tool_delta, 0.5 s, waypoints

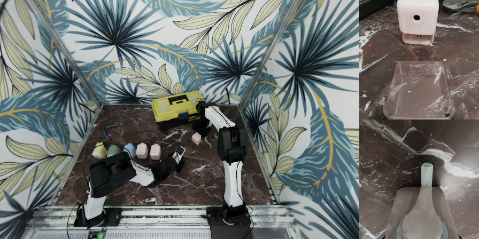R 132 740 458, -11 99 -8, 71 2 -71, 53. L 26 772 334, 57 42 70, 77 2 -64, 47. Camera 801, 1 78 62, 100 -1 0

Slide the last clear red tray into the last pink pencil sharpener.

R500502506498500500459 L504488524490505503456
